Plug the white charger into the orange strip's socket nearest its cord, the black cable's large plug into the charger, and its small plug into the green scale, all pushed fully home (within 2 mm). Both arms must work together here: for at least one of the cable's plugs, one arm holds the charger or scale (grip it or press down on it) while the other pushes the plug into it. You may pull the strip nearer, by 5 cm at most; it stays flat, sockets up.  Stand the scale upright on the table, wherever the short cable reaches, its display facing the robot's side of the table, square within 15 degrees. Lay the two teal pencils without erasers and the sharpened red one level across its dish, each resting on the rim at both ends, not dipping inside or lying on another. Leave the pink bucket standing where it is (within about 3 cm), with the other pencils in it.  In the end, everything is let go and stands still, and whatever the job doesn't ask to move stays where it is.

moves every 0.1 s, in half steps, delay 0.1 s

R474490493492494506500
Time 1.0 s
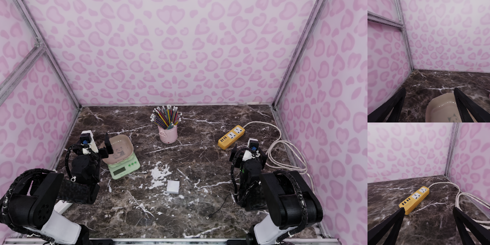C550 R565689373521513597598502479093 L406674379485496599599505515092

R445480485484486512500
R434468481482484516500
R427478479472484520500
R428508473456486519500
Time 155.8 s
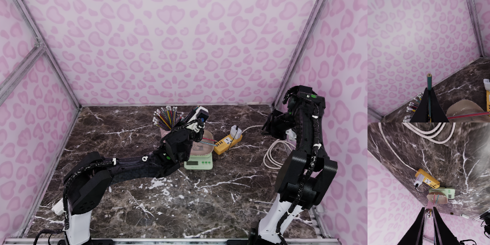C550 R580669378470590532470523407016 L510646387526496597585549479005

L497498505
L499492506
L501486504
L500484503
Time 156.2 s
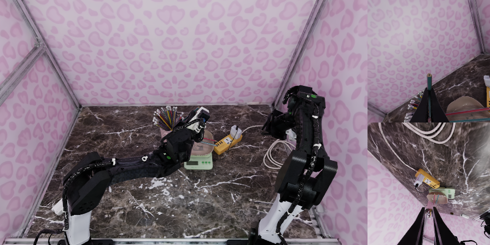C550 R580669378470590532470523407016 L510648387525499597584551479005

L500490503
L498496501
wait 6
L528508493497504510500
L555520489491506520500
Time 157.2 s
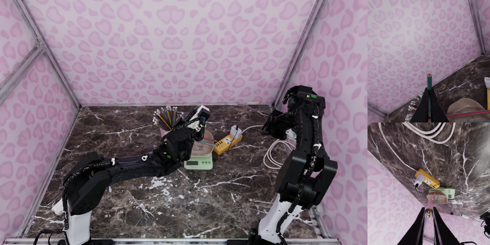C550 R580669378470590532470523407016 L510646387525498597584551480005

L568530487488508527500
L583560480481512538500
L591598479474514554500
L580618482470516562500
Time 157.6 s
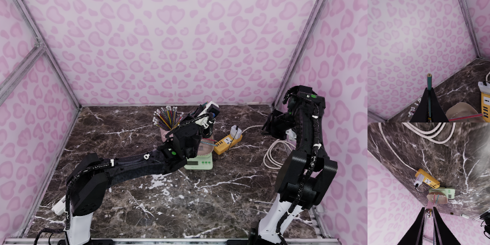C550 R580669378470590532470523407016 L519640385529500596580554476005

L566620481468516566500
L549624479468518566500
L544626478470518565500
L540636476470520565500
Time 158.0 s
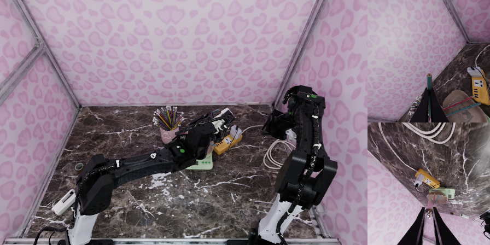C550 R580669378470590532470523407016 L527647383532517593564569465005

L539644475468520566500
L534646475468520566500
L530644476470520565500
L519640482470518565500
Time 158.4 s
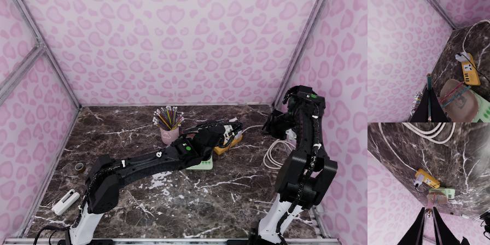C550 R580669378470590532470523407016 L532659381533535588542578453005

L508640488470518565500
L495640494467516565500
L480642498467516565500
L472642497467518565500
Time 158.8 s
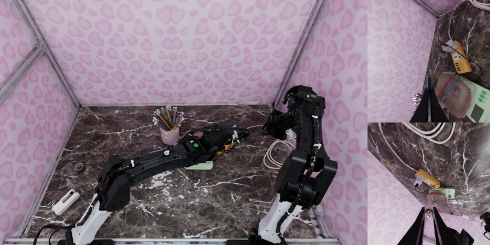C550 R580669378470590532470523407016 L535670380528552581518580443005

L462644500467516565500
L459640500467518565500
L461632495469518560500
L466616489473514550500
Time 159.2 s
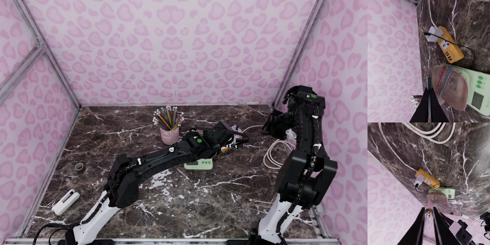C550 R580669378470590532470523407016 L531683381518567572492574433005

L472608487479510537500
L477598487482508529500
L483594491485506522500
L484596492486504521500
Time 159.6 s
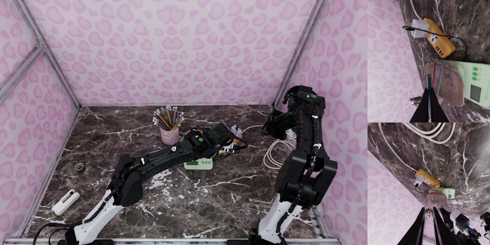C550 R580669378470590532470523407016 L530688380514571568482570431005

L482602494486502521500
L482600494486502518500
L485598494488500517500
L486594496488500514500
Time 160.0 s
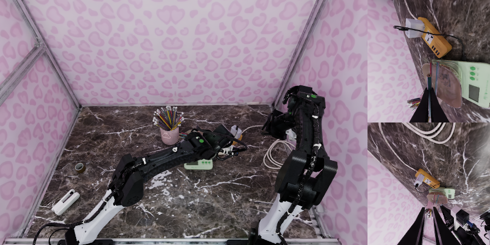C550 R580669378470590532470523407016 L529692380513573567478568430005

L489586499490500513500
L488582497490500513500
L488578497490500513500
L488578497490500513500
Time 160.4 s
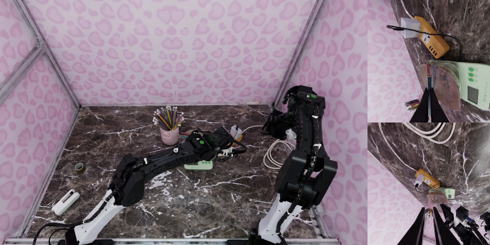C550 R580669378470590532470523407016 L529694380512573567478568430005

L486576496490500513500
L486576496489500512500
L486578496489498512500
L488568497490498510500
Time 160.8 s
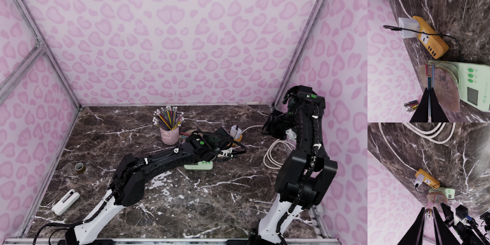C550 R580669378470590532470523407016 L529696380512574566477567429005

L492544496493498508500
L495514497
L500492497
L500490497
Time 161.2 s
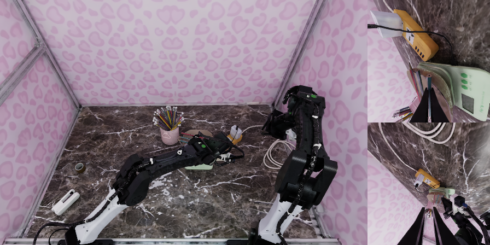C550 R580669378470590532470523407016 L527704379508577564474563427005

L500490497
L500490497
L499490498
L502492499
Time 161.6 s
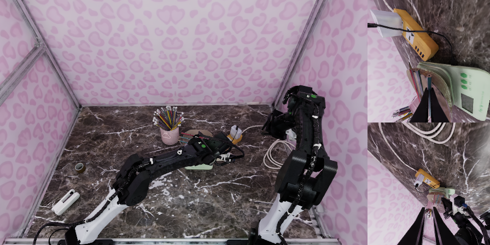C550 R580669378470590532470523407016 L527704379508577563475563427005

L502492499
L503492500
L504492502
L504492502
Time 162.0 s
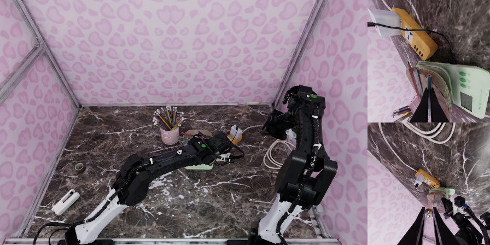C550 R580669378470590532470523407016 L526704379507578563474562426005

L504492502502502496514
L504494502502502496511
L504494502502500499506
L501494502
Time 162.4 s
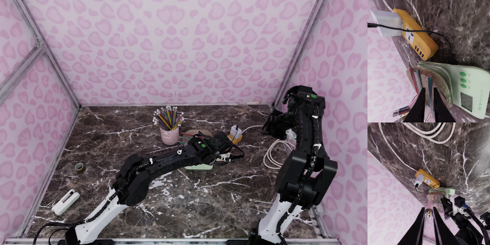C550 R580669378470590532470523407016 L527704379508577563474562426016

L500496500
L498496501
L499478483502502499500
L500460464
L494434451
L494406438
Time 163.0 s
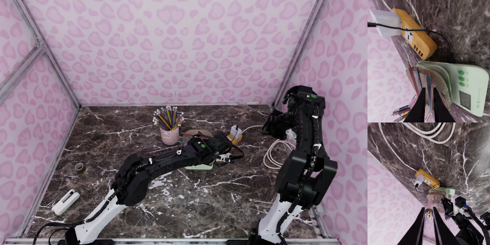C550 R580669378470590532470523407016 L526703378508578563474562426016

L471392431
L445394431
L415408437501496504500
L404418446501494504500
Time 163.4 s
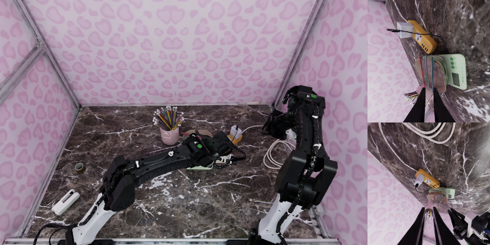C550 R580669378470590532470523407016 L524687367511577563474563427016

L427450463499494506500
L461476480501496504500
L484502492502496506500
L488516494499498508500
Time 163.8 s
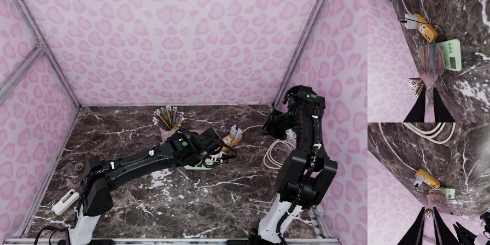C550 R580669378470590532470523407016 L515676363512577563476564427016

L488516494499498508500
L489514493501498507500
L491514495499498506500
L495508497
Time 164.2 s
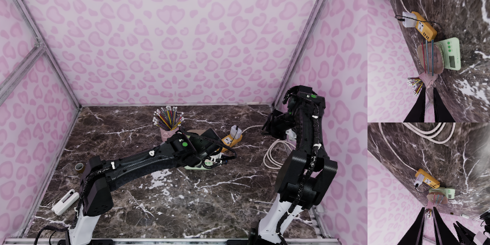C550 R580669378470590532470523407016 L513678362509577563474563427016

hold
hold
hold
hold
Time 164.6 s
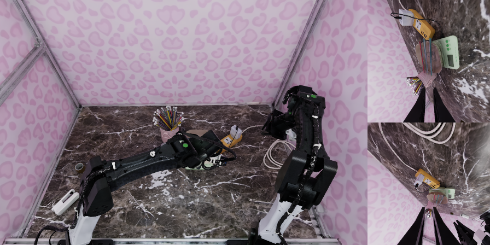C550 R580669378470590532470523407016 L513679362508577563474563426016

hold
hold
hold
hold
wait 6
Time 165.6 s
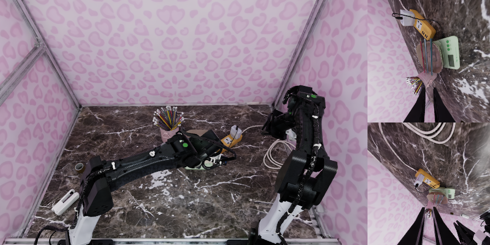C550 R580669378470590532470523407016 L513678362508577563475563427016

done
